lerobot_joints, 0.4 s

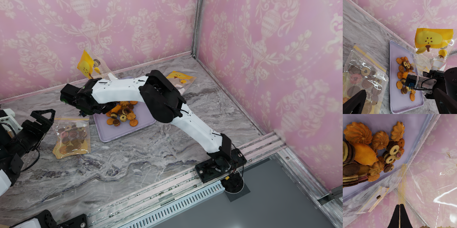R joints 51 137 121 -56 55 -56, 429 11 135, 74 -39 -55, 67 31 68, 3. L joints 2 58 27 9 26 -40, 330 241 191, 84 -41 -35, -3 -70 72, 95. Camera -200 -9 712, 58 -25 -78, -40 -92 -1
{"right_j1.pos": 51.0, "right_j2.pos": 136.9, "right_j3.pos": 120.6, "right_j4.pos": -55.9, "right_j5.pos": 55.4, "right_j6.pos": -56.1, "right_grip.pos": 3, "left_j1.pos": 2.0, "left_j2.pos": 58.0, "left_j3.pos": 27.1, "left_j4.pos": 8.7, "left_j5.pos": 25.9, "left_j6.pos": -39.6, "left_grip.pos": 99}

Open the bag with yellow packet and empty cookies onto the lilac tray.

{"right_j1.pos": 51.1, "right_j2.pos": 135.2, "right_j3.pos": 118.7, "right_j4.pos": -54.6, "right_j5.pos": 54.9, "right_j6.pos": -56.1, "right_grip.pos": 0, "left_j1.pos": 2.0, "left_j2.pos": 58.0, "left_j3.pos": 27.1, "left_j4.pos": 8.7, "left_j5.pos": 25.9, "left_j6.pos": -39.6, "left_grip.pos": 99}
